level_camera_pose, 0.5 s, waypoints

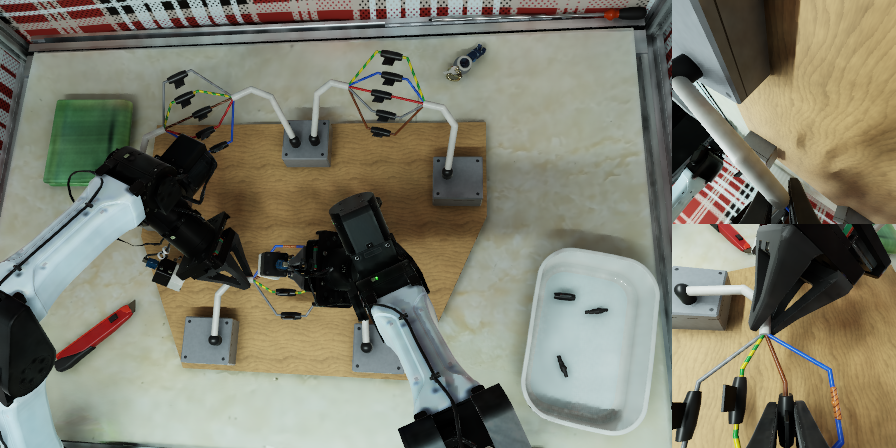R -180 848 168, -77 62 14, 7 -14 99, 10. L -264 857 158, 51 71 -48, 5 53 85, 10. Camera 942, -14 95 26, 99 14 0
R455712292423562514507486599010 L434714290551571452505553585010

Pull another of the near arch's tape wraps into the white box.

R458707290420559513506486599000 L434714290551571452505553585000
